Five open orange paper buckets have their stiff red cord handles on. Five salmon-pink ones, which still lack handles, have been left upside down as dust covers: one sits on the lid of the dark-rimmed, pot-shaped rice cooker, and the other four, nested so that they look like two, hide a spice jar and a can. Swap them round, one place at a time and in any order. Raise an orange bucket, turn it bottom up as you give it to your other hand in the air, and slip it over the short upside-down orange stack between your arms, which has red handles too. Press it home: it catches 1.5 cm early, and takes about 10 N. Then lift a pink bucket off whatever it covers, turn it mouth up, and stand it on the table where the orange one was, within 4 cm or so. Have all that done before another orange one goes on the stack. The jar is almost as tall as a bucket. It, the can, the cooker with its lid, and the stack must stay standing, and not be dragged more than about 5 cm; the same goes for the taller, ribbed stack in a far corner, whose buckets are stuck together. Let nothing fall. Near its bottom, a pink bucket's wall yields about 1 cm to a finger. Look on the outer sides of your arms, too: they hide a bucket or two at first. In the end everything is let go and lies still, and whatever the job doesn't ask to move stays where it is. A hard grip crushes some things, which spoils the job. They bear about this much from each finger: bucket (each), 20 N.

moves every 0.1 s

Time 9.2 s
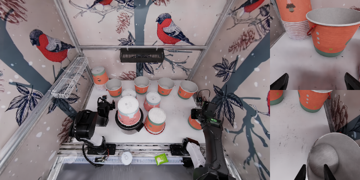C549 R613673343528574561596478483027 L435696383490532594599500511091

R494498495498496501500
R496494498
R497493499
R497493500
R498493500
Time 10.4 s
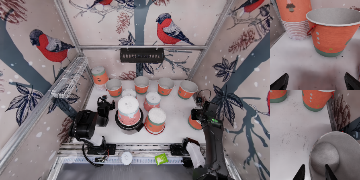C549 R612672342525575561597479486033 L435696383490532594599500511091

R498521503499501500505
R497531504
R500531506
R505526508
R508518510503503499500
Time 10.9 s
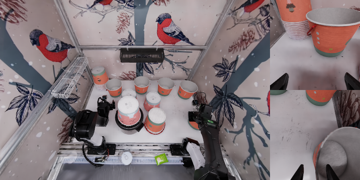C549 R610681343523577560597480489036 L435696383490532594599500511091

R509515510503503499500
R507510507502502499500
R506507505
R503505503
R502506502
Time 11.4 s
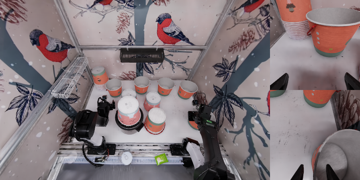C549 R612682345525575561597479487036 L435696383490532594599500511091

R502507501
R502507501
R501506500
R501503500
hold
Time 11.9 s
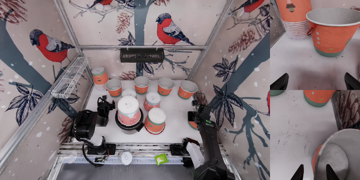C549 R612684345525575561597479487036 L435696383490532594599500511091

hold
hold
hold
R501501499500501500471
R501501500500501500471
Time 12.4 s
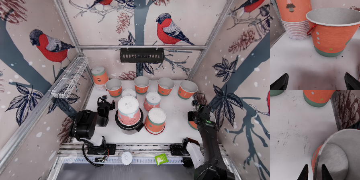C549 R612684345525575561597479486013 L435696383490532594599500511091

R500500500500501500486
hold
hold
hold
R500500500500500500507
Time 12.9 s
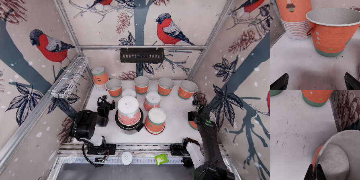C549 R612684345526575561597479485006 L435696383490532594599500511091

hold
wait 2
R499494500 L504496502500502498460
R499487499 L508492503500503496460
R496474500503500502500 L519479507501508490475
R493461502506500503500 L529466512502512485494
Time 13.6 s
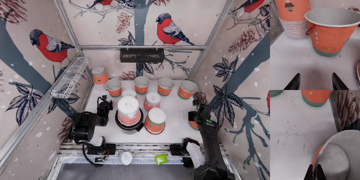C549 R612681345526575561597480484006 L437693383494532594600496508049

R482452507515500510500 L542453515502517479500
R471451510521499516500 L551450513500520476500
R462453512526498523500 L558452506496522474500
R458452514528498527500 L561454501492523474500
R459449516529497530500 L561454497490523474500
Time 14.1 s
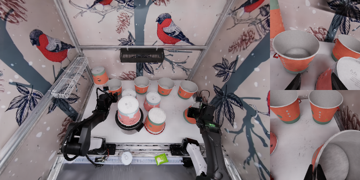C549 R602666348512560579598504482006 L456670389524525594594469484047

R460446517531496531500 L560452494489523474500
R463446516530496533500 L560451490488522475500
R462447514530494534500 L559449487488522476500
R463446512529493535500 L559446485488521477500
R465443510528492535500 L557444483488521477500
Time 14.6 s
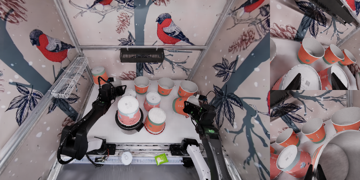C549 R589651353490531594589545494006 L479648386555522581573441466047

R466440508528491535500 L557444481487521478500
R468438505528490535500 L557447480486521479500
R468440502527489536500 L558452477485520481500
R470440500526488536500 L558454475484520481500
R471442498524488536500 L558453473484519482500
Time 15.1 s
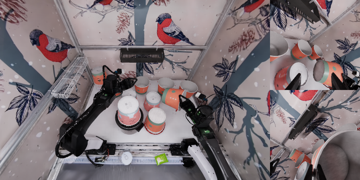C549 R575636355470498595561576521006 L502626378578513561546421459047

R474445497523488536500 L557452472485518482500
R475449496521488536500 L552455473486516484500
R478451493520488537500 L547459475487514485500
R482452491518489535500 L534470482489510489500
R486454488518490533500 L524478487492508492500
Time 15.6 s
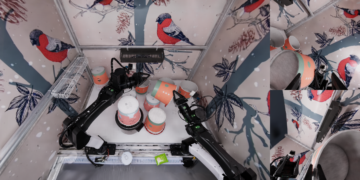C549 R562627356460470587521589541006 L522609368590505544522409464047

R494459487515494527500 L513488494494505495500
R499466487513496521500 L507493497497503497500
R505473489510499514500 L504495498498502498500
R507480491508500509500 L504495497
R505486494506500505500 L504495497
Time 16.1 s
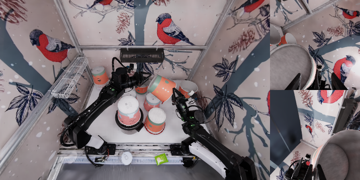C549 R561620355464455582502587549006 L523608368590504543519407468047

R503491495504500502500 L504495498
R502494497503500501500 L503495498
R501495497 L502495499
R501496498 L501497499
R501497498
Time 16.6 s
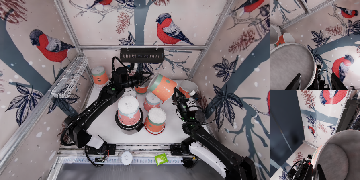C549 R561618354465452580500586551006 L524607367591503541518407467047

R500499499
hold
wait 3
L506501501
L512502501
L521504503500502501500
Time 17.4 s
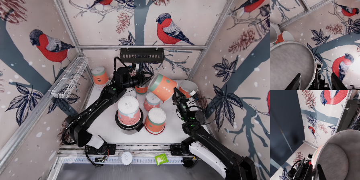C549 R561618354465452580500586552006 L527608366592504539518407467047

L525504507500502501500
L523503508
L519503506
L514501503
L512498503502498499500
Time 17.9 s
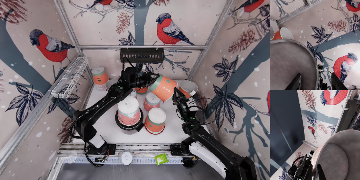C549 R561618354465452580501586552006 L536610368593506537518407469047

L507497503502498499500
L505498502
L503500501
R498500500 L503500500
R498500500 L503500500
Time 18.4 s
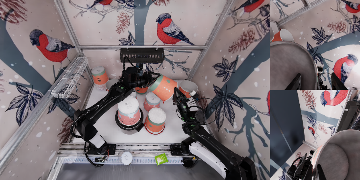C549 R562618354466452581501586552006 L537610368592505538518407468047

L503500500
R498500500 L503500500
R498500500 L502501500
R498500500
R498500500
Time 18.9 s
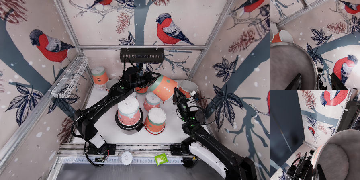C549 R562618354466452581501586552006 L537610369592504538518407467047

R498500499 L501501499
R498500499
R498500499 L501501499
R498500500 L501501499500500500460
L501501499500500500460
L500501498500501500480
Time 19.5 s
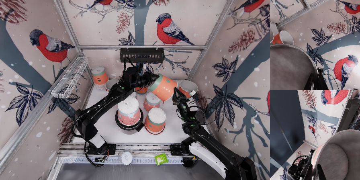C549 R561618354465451580500585552006 L537610369592504539518407467006

L500501498
L500501498
L500502498
L500502498499501500507
L500502499
L500502498
L500503499
L500503499
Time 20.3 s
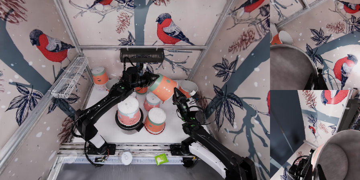C549 R561618353465451580499585552006 L538609369592503538518408466006

L500503499
L500503499
L499503499
L499503499
L499503499
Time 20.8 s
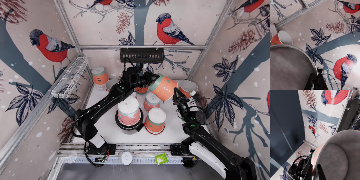C549 R561618353465451580500585552006 L538609369592503538517408466006

L499503499
R501498499 L499502499
R501498499 L500502499
R501498499
R501499500500500500522
R501499500501500500522
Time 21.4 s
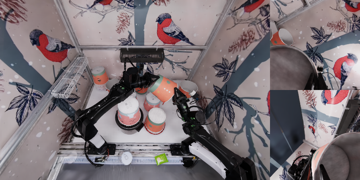C549 R561618353464451580501585552020 L538612367593506536518407468005

R501499500500500501512 L498498502
R502499501 L495489507504496498500
R503498500 L494487508504496497500
R503499501 L495488507504496497500
R506501497 L493485509504496498500
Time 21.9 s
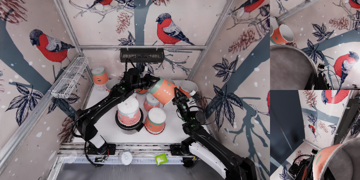C549 R561618353464451579501585553027 L539613366594508534519407470005

R510504494 L489483511504497498500
R516513487 L488481511505498499500
R522523482 L488483509505498502500
R524534479496499498500 L496490497509500510500
R523541479494496497500 L503496485514502517500
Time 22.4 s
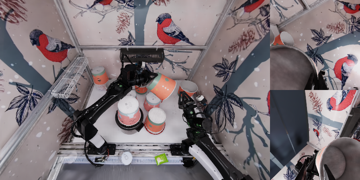C549 R572617344469444577501581559027 L535606369592506538521409463005

R517542482493495496500 L511502471519503525500
R510546487490493496500 L516509461522504531500
R500540494489491497500 L518517452523505535500
R496535498489490499500 L517526450522505538500
R493528504489491500500 L517540449521505540500
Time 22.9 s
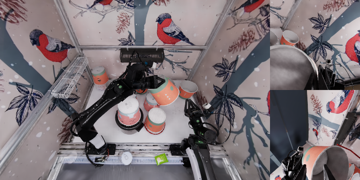C549 R578625336467445577505580559027 L542603348591524533540434437005

R493524507490493501500 L517549450520505541500
R495519508492495501500 L516563453519506541500
R498517508493497502500 L515569457519507540500
R499516507494498502500 L511575470516507536500
R499515507494499502500 L510577480514508532500
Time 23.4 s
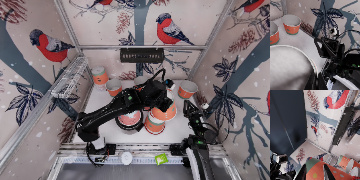C549 R577627336464449578503583556027 L549621326580552529549469418005

R499513506495499501500 L506566492510505525500
R500507503 L504553498507504519500
R502504502 L502532501505502512500
L501518500503501507500
L501513501502500505500
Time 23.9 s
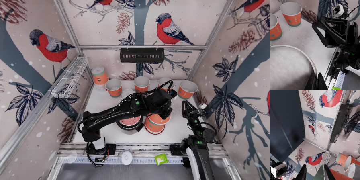C549 R577630338463452579501585552027 L550633325572563529549483415005

R500498499 L501513501501500505500
R500498499 L501513500501500505500
R500498499 L501513500501500505500
L501512500500500504500
R500498499 L500510500500500503500
